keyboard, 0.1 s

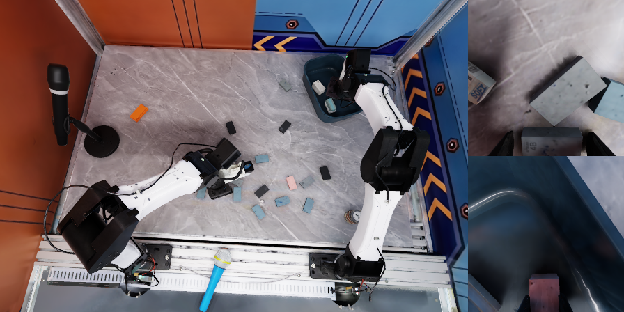R 367 788 501, 12 87 48, 97 0 -25, 23. L -43 803 170, 17 98 7, 31 1 -95, 61. Camera 818, 0 95 31, 100 0 0

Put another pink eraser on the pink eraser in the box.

R> x7
